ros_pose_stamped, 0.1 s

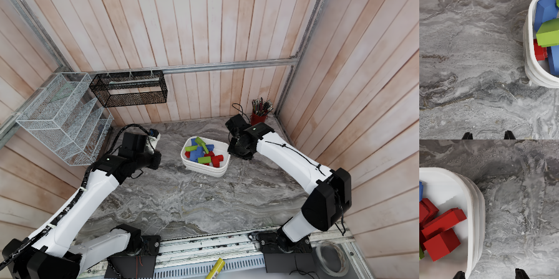R 327 -133 189, 38 6 -92, -31 -93 -20, 37. L 307 219 216, 65 -13 -75, -29 -95 -9, 24. Camera -88 -21 805, 63 1 -78, -1 -100 -3
right_pose: {position: {x: 0.3273, y: -0.1334, z: 0.1895}, orientation: {x: -0.964, y: 0.176, z: -0.185, w: 0.067}}
right_gripper: {position: 0.0366}
left_pose: {position: {x: 0.3069, y: 0.2194, z: 0.2156}, orientation: {x: 0.923, y: -0.154, z: 0.352, w: 0.012}}
left_gripper: {position: 0.0243}

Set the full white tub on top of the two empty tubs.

right_pose: {position: {x: 0.3091, y: -0.1486, z: 0.1906}, orientation: {x: -0.967, y: 0.171, z: -0.179, w: 0.061}}
right_gripper: {position: 0.0604}
left_pose: {position: {x: 0.3067, y: 0.2195, z: 0.2156}, orientation: {x: 0.923, y: -0.154, z: 0.351, w: 0.011}}
left_gripper: {position: 0.0247}
